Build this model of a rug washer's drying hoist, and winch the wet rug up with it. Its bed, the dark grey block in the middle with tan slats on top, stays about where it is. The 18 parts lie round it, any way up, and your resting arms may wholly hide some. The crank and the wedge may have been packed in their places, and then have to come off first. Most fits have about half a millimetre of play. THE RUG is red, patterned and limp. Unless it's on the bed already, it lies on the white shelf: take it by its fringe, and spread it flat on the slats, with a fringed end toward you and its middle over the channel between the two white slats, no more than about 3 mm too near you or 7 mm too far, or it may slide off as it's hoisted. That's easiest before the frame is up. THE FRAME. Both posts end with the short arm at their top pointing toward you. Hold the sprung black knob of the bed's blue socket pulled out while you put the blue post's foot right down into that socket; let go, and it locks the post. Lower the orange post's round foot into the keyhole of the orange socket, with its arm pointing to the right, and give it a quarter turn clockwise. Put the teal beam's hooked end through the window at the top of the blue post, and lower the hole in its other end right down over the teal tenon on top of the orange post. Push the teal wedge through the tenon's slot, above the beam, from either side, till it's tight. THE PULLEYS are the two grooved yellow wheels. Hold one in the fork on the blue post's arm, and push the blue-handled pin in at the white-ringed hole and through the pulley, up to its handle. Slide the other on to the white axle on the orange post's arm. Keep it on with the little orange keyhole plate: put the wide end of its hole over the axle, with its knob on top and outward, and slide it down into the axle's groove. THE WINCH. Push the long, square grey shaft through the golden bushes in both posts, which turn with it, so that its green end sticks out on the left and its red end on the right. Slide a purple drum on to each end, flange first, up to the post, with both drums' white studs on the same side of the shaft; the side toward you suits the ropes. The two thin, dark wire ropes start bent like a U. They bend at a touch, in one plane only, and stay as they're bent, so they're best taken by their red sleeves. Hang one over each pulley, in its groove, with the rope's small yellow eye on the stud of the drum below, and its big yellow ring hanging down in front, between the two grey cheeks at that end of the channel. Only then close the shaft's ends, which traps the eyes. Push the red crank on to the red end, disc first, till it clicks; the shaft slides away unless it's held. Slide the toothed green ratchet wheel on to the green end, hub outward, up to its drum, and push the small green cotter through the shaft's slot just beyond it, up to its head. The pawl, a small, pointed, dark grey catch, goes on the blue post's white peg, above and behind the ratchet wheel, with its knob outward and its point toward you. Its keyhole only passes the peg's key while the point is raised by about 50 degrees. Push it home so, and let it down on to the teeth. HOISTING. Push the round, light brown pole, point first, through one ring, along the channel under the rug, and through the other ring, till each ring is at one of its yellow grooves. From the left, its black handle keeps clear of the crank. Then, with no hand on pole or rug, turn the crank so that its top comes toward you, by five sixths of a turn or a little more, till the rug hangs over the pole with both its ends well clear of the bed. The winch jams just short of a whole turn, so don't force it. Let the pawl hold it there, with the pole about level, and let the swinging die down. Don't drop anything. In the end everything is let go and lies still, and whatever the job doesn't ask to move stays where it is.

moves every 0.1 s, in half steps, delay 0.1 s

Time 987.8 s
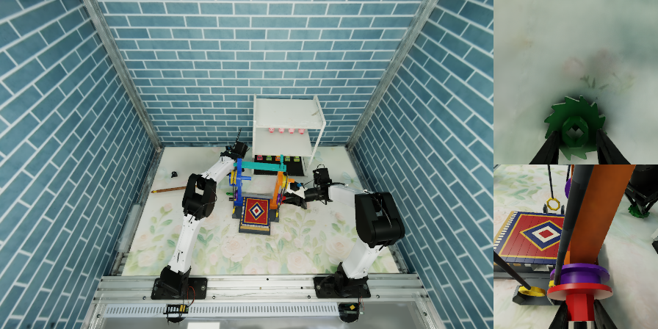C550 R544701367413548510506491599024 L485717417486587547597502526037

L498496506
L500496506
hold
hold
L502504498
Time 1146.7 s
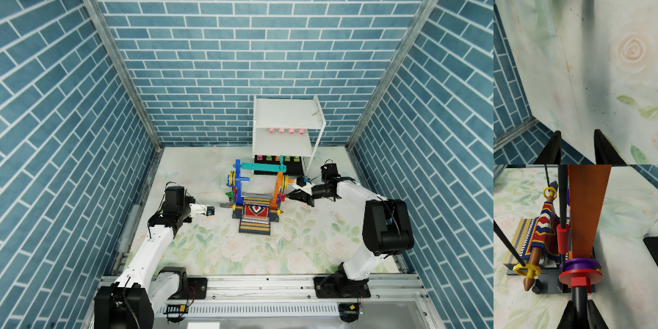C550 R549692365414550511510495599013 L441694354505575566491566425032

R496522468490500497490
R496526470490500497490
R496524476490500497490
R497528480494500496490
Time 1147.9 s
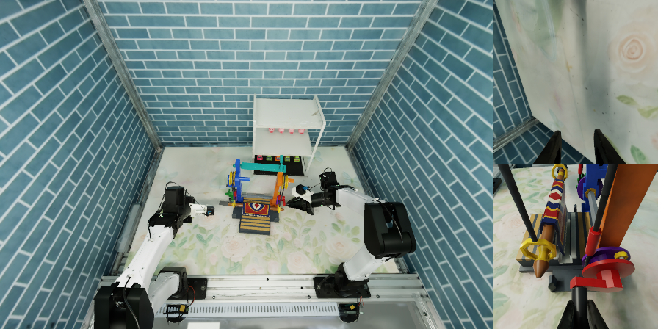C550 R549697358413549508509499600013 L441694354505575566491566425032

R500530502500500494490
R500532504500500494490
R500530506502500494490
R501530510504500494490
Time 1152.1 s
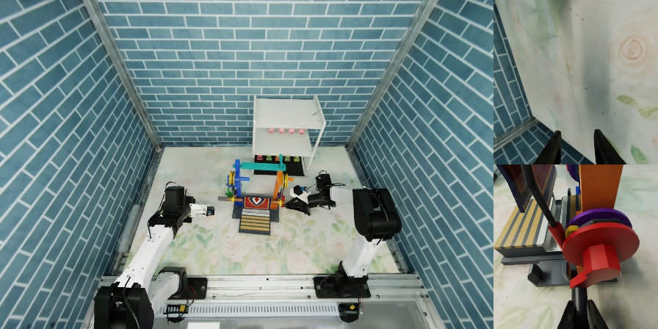C550 R549709362413549504508506599013 L441694354505575566491566425032

R511514545515502491490
R513514547515502491490
R513514547515502491490
R513516549515504491490
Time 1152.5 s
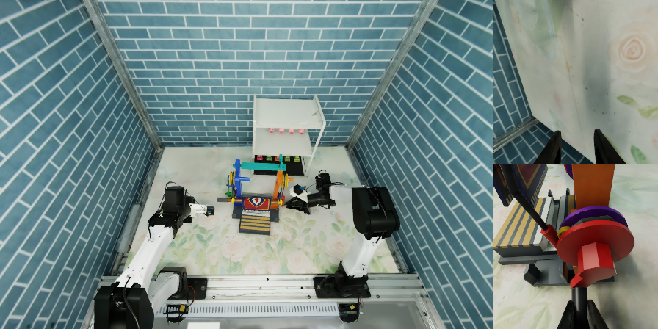C550 R549709363412548504508507599013 L441694354505575566491566425032

R513514547517504489490
R513514543517504489490
R513512543517504489490
R513512543517504489490
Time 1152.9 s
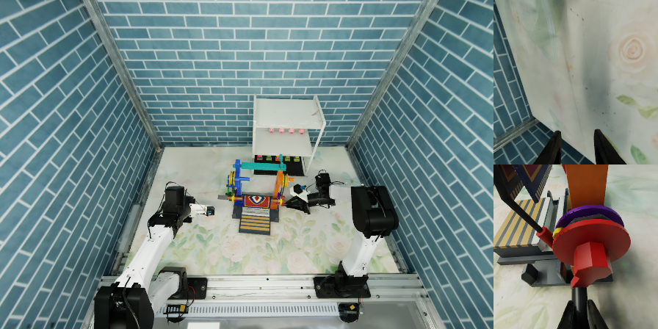C550 R549709364412548503508508599013 L441694354505575566491566425032

R513512543517504489490
R513512543519504489490
R513512543519504489490
R513512543519504489490
R515514547519504489490
R515514551519504489490
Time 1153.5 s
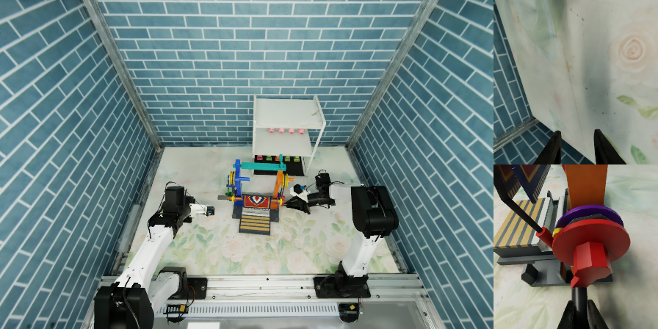C550 R549709364412548503508508599013 L441694354505575566491566425032

R516516555519504489490
R518516557519504489490
R518516555519504487490
R518514553521504487490
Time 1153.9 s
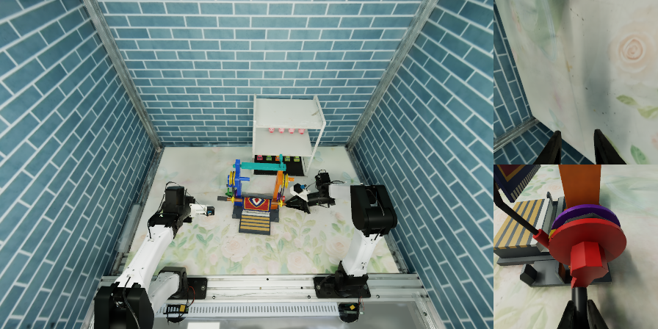C550 R549710364412547502508510599013 L441694354505575566491566425032

R518514553523504486490
R518514553523504486490
R518514553523504486490
R518516553523504486490
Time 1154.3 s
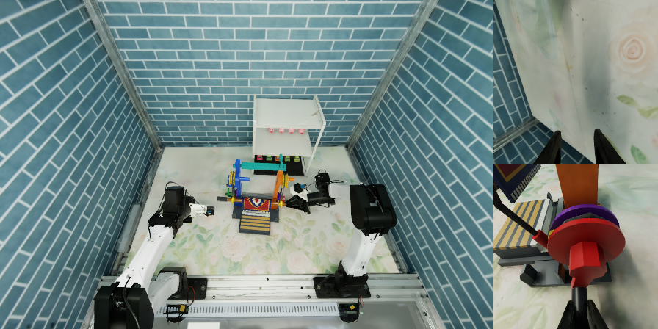C550 R549710364411547502507511599013 L441694354505575566491566425032

R518514553525504486490
R516514553525504486490
R518514553525504484490
R518516553525504484490
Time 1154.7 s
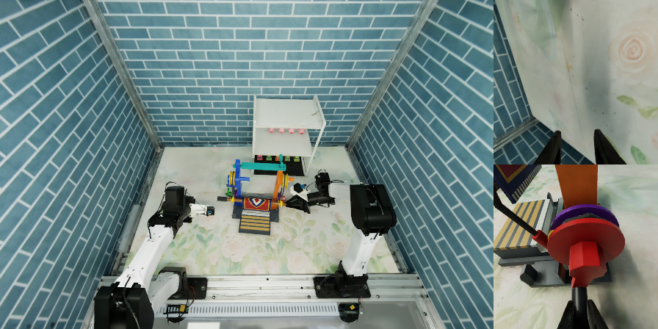C550 R549710364411546501507511599013 L441694354505575566491566425032

R518516553525504484490 L504502498495492488500
R518514553525504484490 L510506497488486475500
R518514553525504484490 L514508497483482463500
R518514553525504484490 L518508497481480455500
R518516553525504484490 L522508493481480451500
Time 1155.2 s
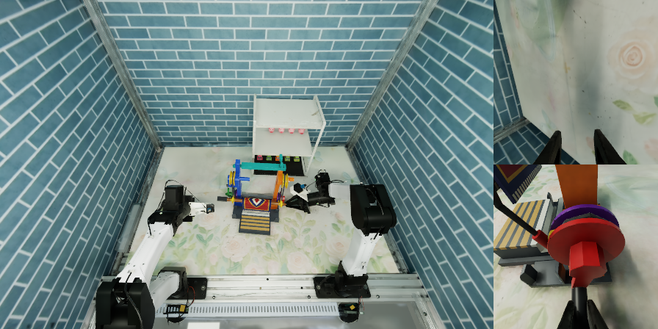C550 R549710364411546501507511599013 L442695354507577563503563422032

R518514553525504484490 L527508490481480449500
R518514553525504484490 L529508490479480449500
R518516553525504484490 L529508490479480449500
R518514553525504484490 L530506492479480449500
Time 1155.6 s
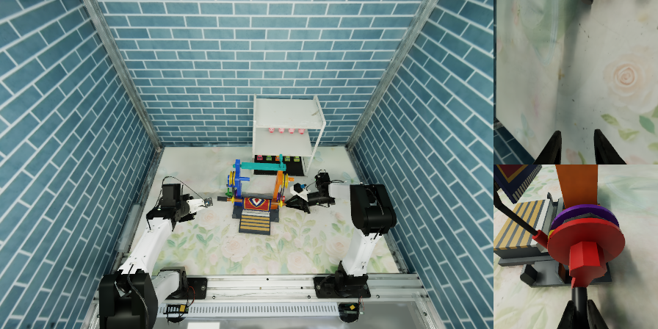C550 R549710364411546501507511599013 L445697353518580558525553419032

R518516553525504484490 L529506490479480449500
R518516553525504484490 L530506492480480447500
R518516553525504484490 L530504492480480447500
R518516553525504484490 L530504492480480447500
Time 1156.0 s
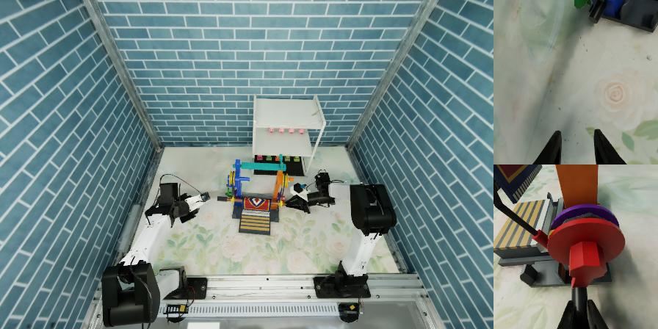C550 R549710364411546501507511599013 L448699352529580553545538419032

R518516553525504484490 L532504492478480447500
R518514553525504484490 L532504492478480447500
R518514553525504484490 L532506492480480447500
R518516553525504484490 L530506494480480447500
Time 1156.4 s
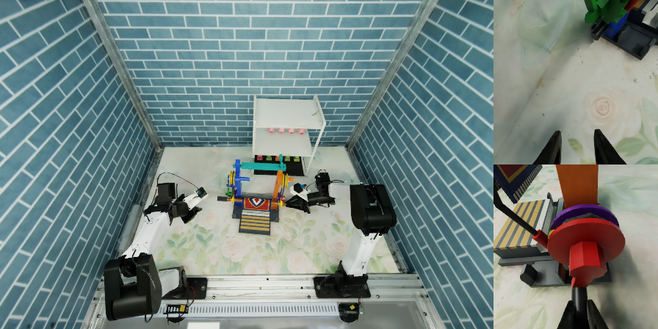C550 R549710364411546501507511599013 L451700352541577550561518423032

R518516553525504484490 L530508492480480447500
R518516553525504484490 L529512490478480447500
R518516553525504484490 L531510490480482447500
R518516553525504484490 L529508490480482447500
